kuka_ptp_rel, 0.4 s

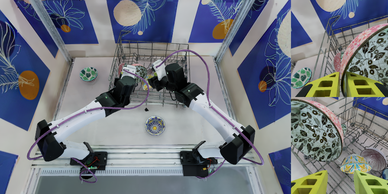R joints 37 75 73 -25 -2 -2, 336 -52 318, 70 55 -46, 63 -77 3, 30. L joints -51 79 69 -13 -49 0, 348 83 324, 96 2 -26, -6 -95 -29, 5. Camera -160 -20 960, 51 1 -86, -1 -100 -1

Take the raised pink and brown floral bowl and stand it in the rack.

R: PTP_REL {A1 0.04, A2 2.49, A3 1.69, A4 1.27, A5 0.15, A6 0.34}
R: GRIP(40.4)
L: GRIP(0.3)
